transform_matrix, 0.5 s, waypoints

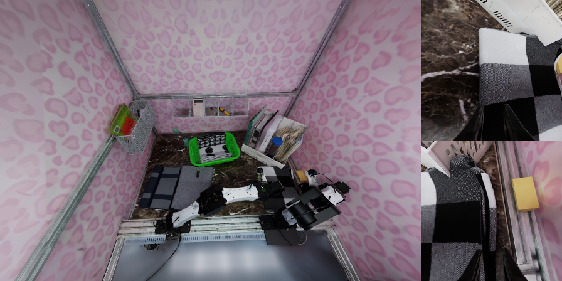R 176 -496 79, 61 -2 -79, -11 -99 -6, 25. L 202 -265 72, 57 -39 -73, -10 -91 40, 25. Camera -108 66 898, 64 0 -77, -3 -100 -2
right matrix: 0.787 -0.109 0.607 0.176 -0.122 -0.992 -0.021 -0.496 0.605 -0.057 -0.794 0.079; gripper: 0.025
left matrix: 0.816 -0.103 0.569 0.202 0.155 -0.909 -0.387 -0.265 0.557 0.404 -0.726 0.072; gripper: 0.025

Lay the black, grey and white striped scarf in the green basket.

right matrix: 0.788 -0.107 0.606 0.175 -0.126 -0.992 -0.012 -0.494 0.602 -0.067 -0.795 0.079
left matrix: 0.816 -0.102 0.569 0.202 0.151 -0.912 -0.381 -0.264 0.558 0.397 -0.729 0.069
